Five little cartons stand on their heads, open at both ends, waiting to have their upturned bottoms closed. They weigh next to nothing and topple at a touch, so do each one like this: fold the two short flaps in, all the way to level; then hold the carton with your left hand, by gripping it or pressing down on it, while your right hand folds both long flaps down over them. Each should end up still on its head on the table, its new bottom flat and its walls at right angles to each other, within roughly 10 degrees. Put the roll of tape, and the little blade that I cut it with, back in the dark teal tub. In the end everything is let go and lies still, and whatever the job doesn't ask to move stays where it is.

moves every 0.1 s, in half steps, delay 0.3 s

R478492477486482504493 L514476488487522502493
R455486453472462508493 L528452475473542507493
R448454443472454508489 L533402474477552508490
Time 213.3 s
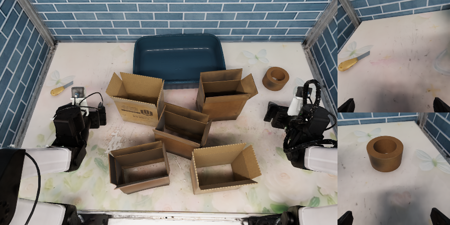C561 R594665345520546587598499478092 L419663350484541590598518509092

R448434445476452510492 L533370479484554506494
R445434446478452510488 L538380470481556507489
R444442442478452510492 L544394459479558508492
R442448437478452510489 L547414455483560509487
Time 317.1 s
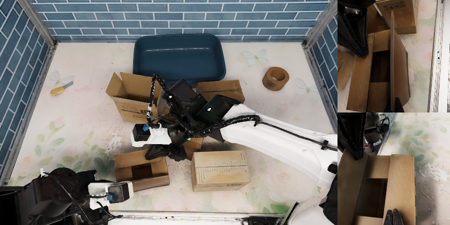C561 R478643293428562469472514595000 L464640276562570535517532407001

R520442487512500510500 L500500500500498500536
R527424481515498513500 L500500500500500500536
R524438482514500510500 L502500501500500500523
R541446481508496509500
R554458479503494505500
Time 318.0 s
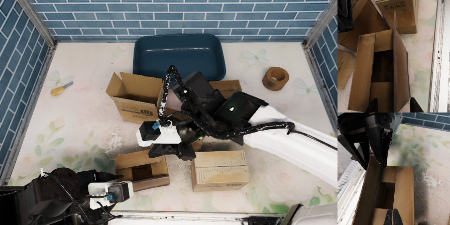C561 R484629290423558473470504595000 L464640276562570536517532407036

R507500427 L476458482504498487500
R503500440 L489466466496512507500
R501498461 L504472453488524526500
R502502465502506501500 L507470450487526530500
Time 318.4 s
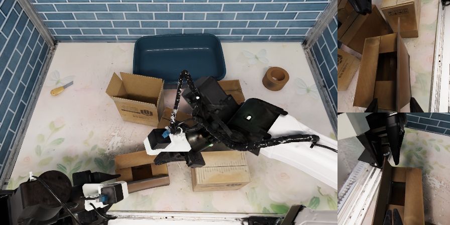C561 R486626281422556471467503594000 L462635275568561540523534409036

R505506462502504501500 L500478487490518514500
R508506461 L494484521490510497500
R508504461504502501500 L493486546491508483500
R506502460505502504500 L510480528493526475500
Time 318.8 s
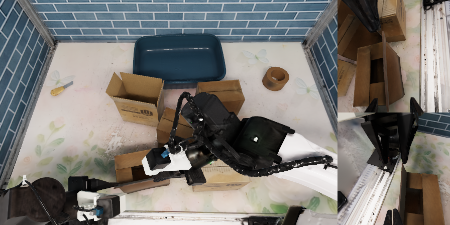C561 R485626274422555470466503594000 L465630269566569528507531405036

R504504472506500502500 L523482521492540472500
R503506482 L525486528492540472500
R502508492504502501500 L520486539493536473500
R503508490 L517482543496532472500
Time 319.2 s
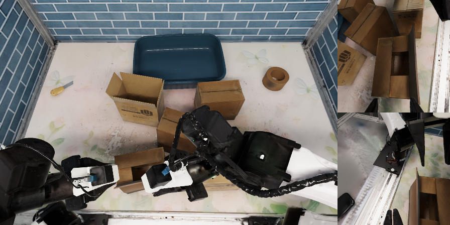C561 R485626266423555468464503593000 L460629282567568531520524405036

R492524493502500499500 L519490541498520470485
R482536499502500494500 L522498540498508470485
R482536503 L521498521501504477492
R489540507500502492500 L526508504500504479478
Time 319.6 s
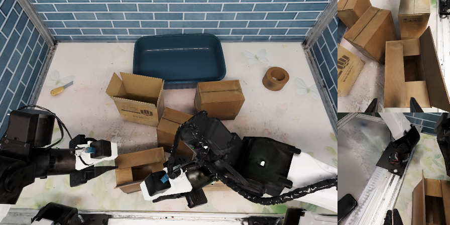C561 R485626264423554467463504593000 L460632292574564521516514402029

R496532505500502494500 L531514495499506481478
R500530506500502494500 L534520489497506482493
R501530504500502494500 L533512489497506482500
R502530507500502494500 L521508492493506488500
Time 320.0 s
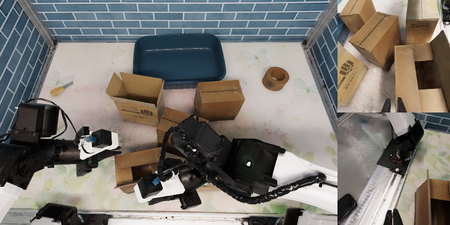C561 R482630264425556466462506592000 L462634296578559522517514402003

R504528507 L513506491490504491500
R503528509502502494500 L510508488485506494500
R505526510 L508514486483506495500
R505528510500502494500 L507518483482506497500
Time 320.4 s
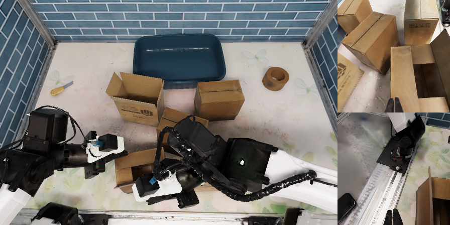C561 R482633264427558465462509592000 L465638296580556521516514402000

R505526510 L508518481482506497500
R506524508 L506514481482506497500
R506518508 L506508481487506496500
R508514507 L506504481489506497500
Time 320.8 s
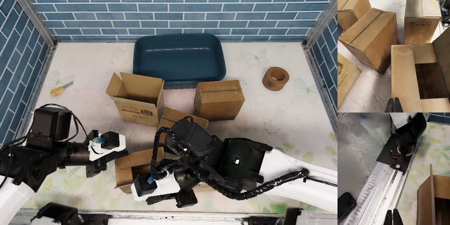C561 R481635264428559464463510592000 L465640296580558518516509402000

R507514506 L506500481491506495500
R507514506 L506500481491506495500
R507514504 L506500481491506495500
R507512504 L507500483493506496500
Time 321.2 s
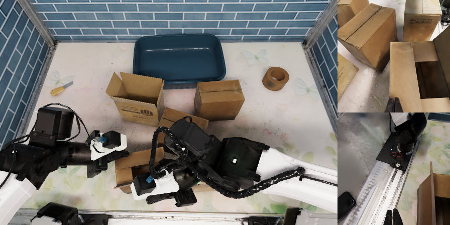C561 R481636265428560464463511592000 L465642296579559517516506402000

R505508504 L506500487495506496500
L504498493
hold
hold
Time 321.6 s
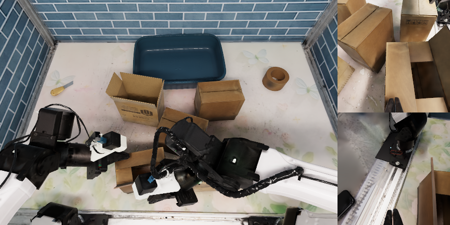C561 R482638265429560464463511592000 L466642294580558514515503401000

hold
hold
hold
hold
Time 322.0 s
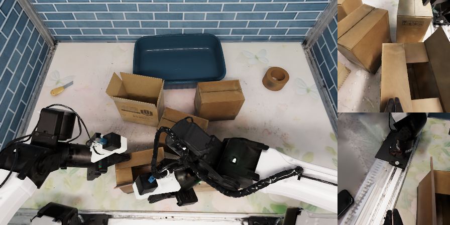C561 R482638265428560464463511592000 L466642293581558511513501401000

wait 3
L499502504498498499500
L499506504496498501500
L501510504493500502500
L501512504493500502500
L501514504493498502500
L497520503493498504500
L500500500500500500500
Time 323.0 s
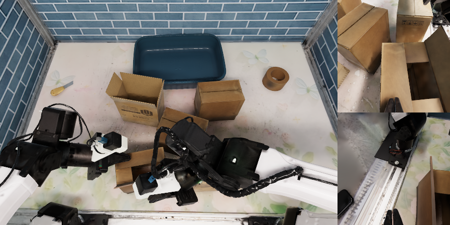C561 R482638265428560465463510592000 L467643294581558509512499401000

L500500500
hold
hold
R493500531512510502500 L497510495495498503500
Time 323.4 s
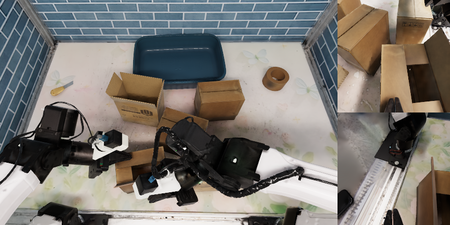C561 R482638265428560465463510592000 L467643294582557509512498401000

R486500561524520503500 L497520491488500505500
R486500562525518506500 L497522491488500505500
R484498575532524505500 L495522488488498505500
R482498582537528503500 L494520486490498505500
R484504589540534499500 L494520486490498505500
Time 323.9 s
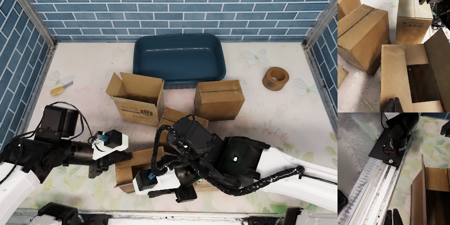C561 R482638270427562472468505595000 L467643294582557508512498401000

R484508587542534498500 L494520484490498505500
R487522557525522495500 L494520486490498505500
R491538529507508492500 L494520486490498505500
R492554512496502486500 L494520486492498506500
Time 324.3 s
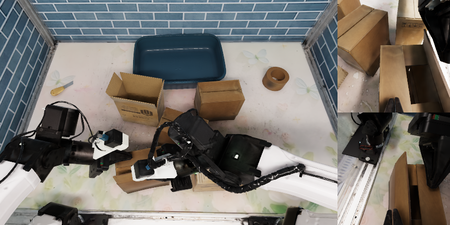C561 R480638282424564495482487598000 L467643294582556508511497401000

R496570507491500483500 L494520486492498506500
R496556505494500486500 L495520488493498504500
R499538504497500491500 L494518492492498506500
R502500499501500498500 L495492496508498502500
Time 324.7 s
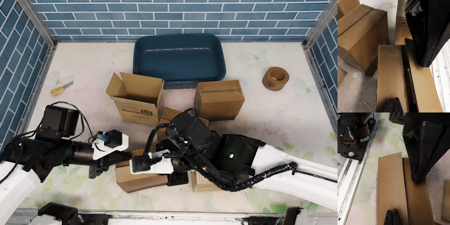C561 R479642285426567499486485598000 L467643294582556508511497401000

R503464497506500508500 L496466501523498499500
R508434494510500516500 L494442498537498494500
R511408491514500523500 L498420499551498490500
R509432492511498518500 L503432505541500489500
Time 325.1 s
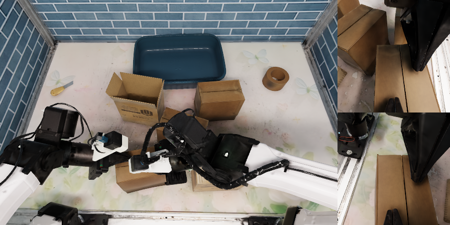C561 R479643285426568499486485598000 L467643293582557508512498401000

R503470497506498508500 L503452511528500492500
L506468516516500494500
R496510501 L505474518512500495500
R496510501 L505472518514500494500
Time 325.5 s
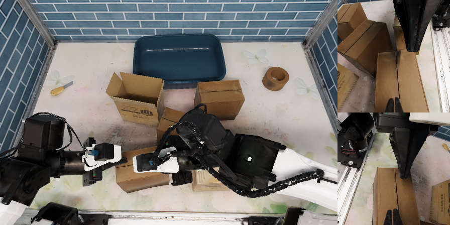C561 R480630284419558504488477597000 L466636290583553519513515402000

R496510501 L505472518514500494500
R496510499 L506472516512502495500
R496508499 L505476512510502495500
L504480507507502496500
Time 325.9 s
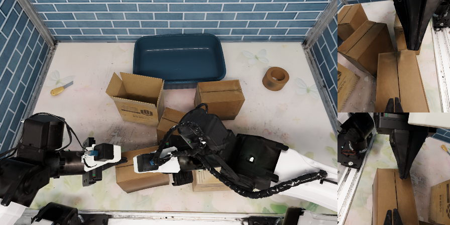C561 R480630284419559504488477597000 L466636290583552519513516402000

L504486501505502497500
L502490499
L501494496
L501498496
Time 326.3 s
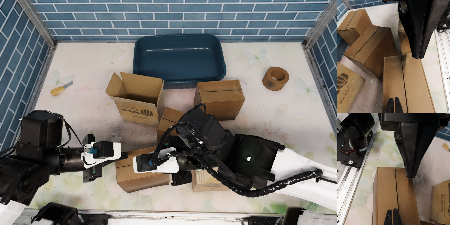C561 R480632285420560503487478597000 L466633292584551521513520403000

hold
hold
hold
R510482530496506501500 L484486526501504504500
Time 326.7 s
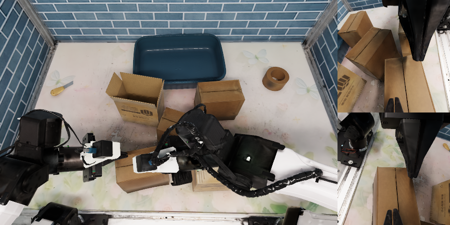C561 R480632285420560503487478597000 L467632292584550521513520403000

R520466560493510502500 L469468553503508509500
R527450592493516504500 L455454587505504512500
R526438602493518508500 L453458595504504514500
R525442597495516509500 L452468590502504513500
R526452595493514508500 L453466588502504513500
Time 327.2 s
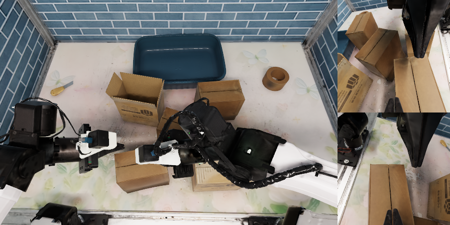C561 R482630291420560506492479598000 L464628299583551522513521403000

R527460598494514507500 L452476592500502513500
R529464600494514507500 L451484594498500514500
R530468603494514507500 L446492597498498514500
R529470605494514507500 L441498601496498513500
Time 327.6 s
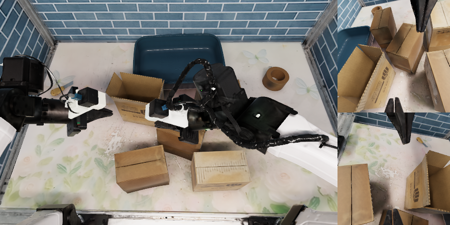C561 R486622310419556516506481598000 L456620319579556525513525404000

R525474591496516507500 L444506596495496515500
R519480577496516507500 L454510591495496515500
R503498545494508505500 L474528559490498512500
R490508528493502502500 L489542536488498507500
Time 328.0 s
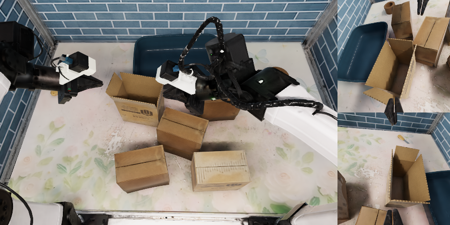C561 R492618330419554524517483597000 L449615338577557528513529405000

R486506512 L492544512486498504500
R490496505 L495536503488498505500
R494482500 L495528496488498505500
R494478500 L495528496490498505500
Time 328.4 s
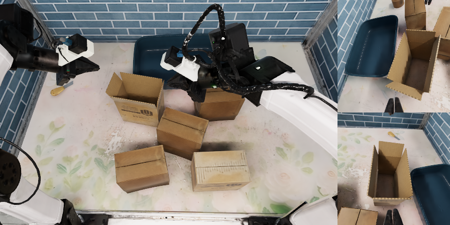C561 R493622338421555526522486597000 L445616350575560529513529405000

R494478500 L494528498490498505500
R494478500 L495528496489498503500
R496484499 L495524496491498503500
R497492497 L497522495491498502500
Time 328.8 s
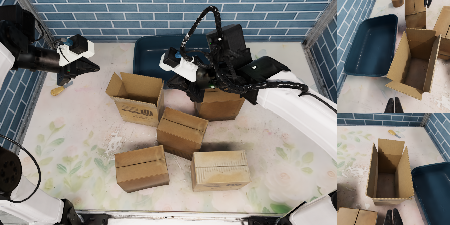C561 R493622338421555526522487597000 L445616350575560528513529405000

R499498498 L499512496494500500500
L499506498
L500500500
hold
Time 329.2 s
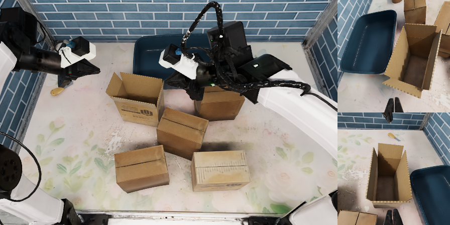C561 R493620338420554526522487597000 L445620350573562527513526404000

L500494500
L500494500
L500494500
L501494502
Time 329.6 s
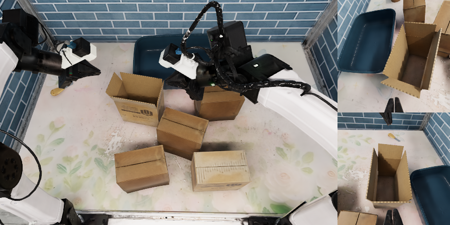C561 R492620338420554526522487597000 L445620350574563526513525404000

L501494502
L501494502
L499496502
hold
hold
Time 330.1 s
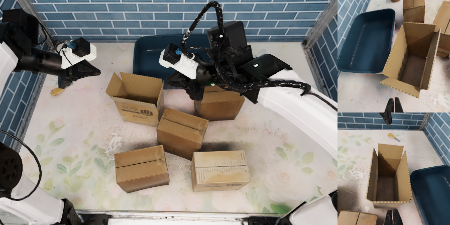C561 R492620338420554526522487597000 L445620349574563526513524404000

hold
R495526503493500496500 L500528506488500498500
R492550506486502492500 L499552510478500498500
R491554508484502491500 L499554510478500498500
R494564507483502489500 L501556504476500497500
R498558506483502489500 L502544501480500498500
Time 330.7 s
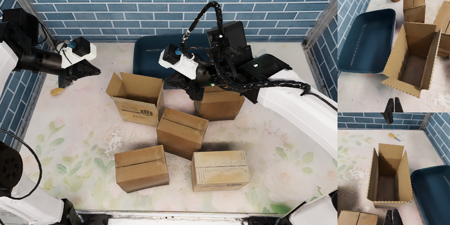C561 R492620338420554525522488597000 L444621350574563525513523404000

R500550506486502490500 L502540499480500498500
R500546506486502490500 L502536499482500499500
R501540504490502493500 L503528497484500497500
R501536504492502493500 L503522497488500498500
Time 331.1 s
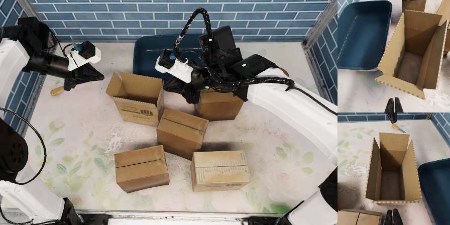C561 R491628339422559520521495598000 L444630352575564517513511402000

R501532504493502494500 L502518499490500499500
R501532504493502494500 L502518499490500499500
R500532506492502493500 L502520499490500499500
R500532506493502494500 L503522497488500498500
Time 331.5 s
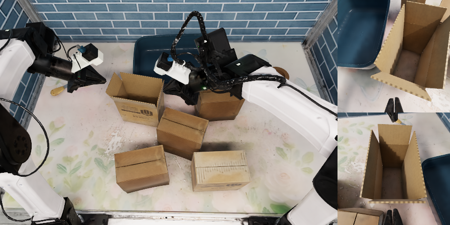C561 R490632339424562518521498598000 L444635353575565513513505401000

R500526506493502494500 L503518497490500499500
R503522503495502494500 L503510497492500500500
R503518503 L502504494
R503516503 L502502494
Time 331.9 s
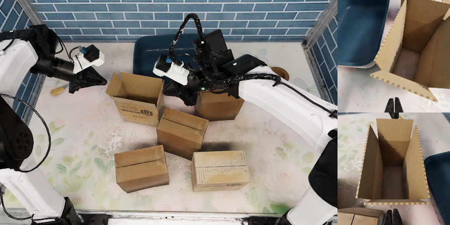C561 R490635340425564516521500598000 L444638353576565511513501401000

R503516503 L502504492
R503516503 L504504493
R503514503 L502504494
R503512503 L499504496
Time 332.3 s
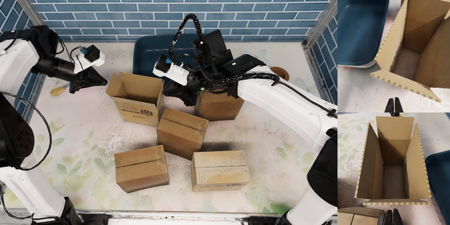C561 R490635340425564516521501598000 L444638354576565511513501401000

R501506502 L499504496
hold
hold
hold
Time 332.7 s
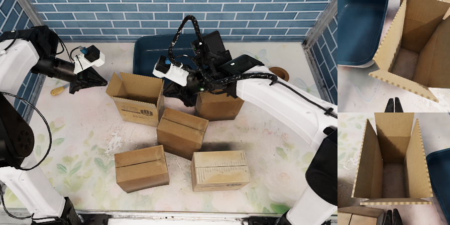C561 R490637340426565515522501598000 L444638353576565510513499401000

hold
R490506505 L518506495490498499500
R480514511 L536510492482496499500
R478514512 L542510492480496498500
R481508509500502500500 L540510491484498499500
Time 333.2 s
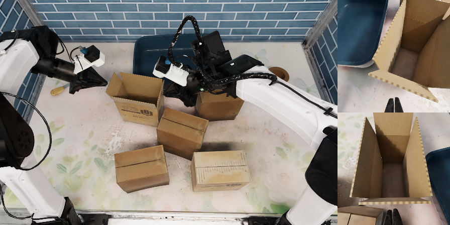C561 R490637340426566516522501598000 L444638353576565510514499401000

R474496511 L533508493485498500500
R464486514 L535506494487496502500
R458486515505502506500 L540504493489498503500
R459492513 L540504493489500503500
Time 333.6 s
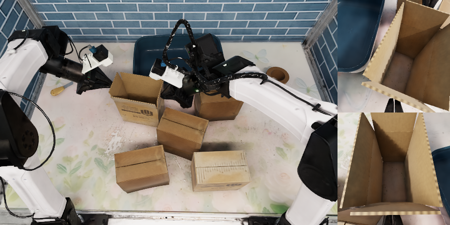C561 R488641341428568514522503597000 L451639351576565504514490402000

R472494510 L526504495493498502500
R476498512 L517508499493498502500
R480502511505500504500 L515514500493498502500
R482502511505500504500 L515516500495500503500
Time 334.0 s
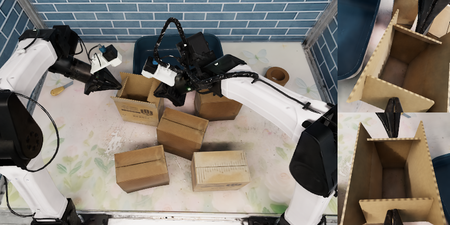C561 R482640342427567515522503597000 L457639350576565500514484402000

R484506510 L515520500495502503500
R487506509503500503500 L510522501495502503500
R488506507 L508522500493500502500
R490510505502500501500 L506520502
